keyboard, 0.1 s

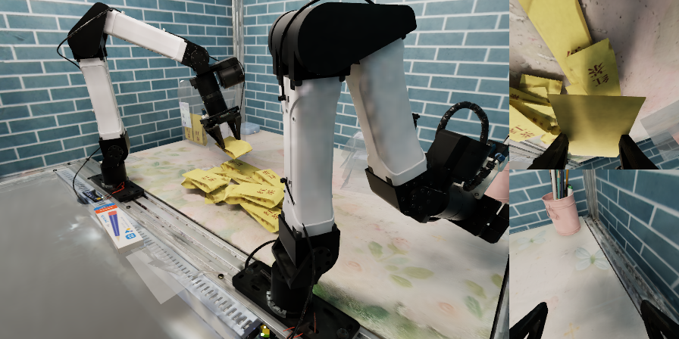R 412 281 489, 80 37 48, 48 10 -87, 92. L -69 259 826, 35 93 -9, 79 -25 56, 50. Camera 377, 0 39 92, 100 0 0

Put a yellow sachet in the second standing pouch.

L> a4 r9 w6 i4 e2 l1 x11
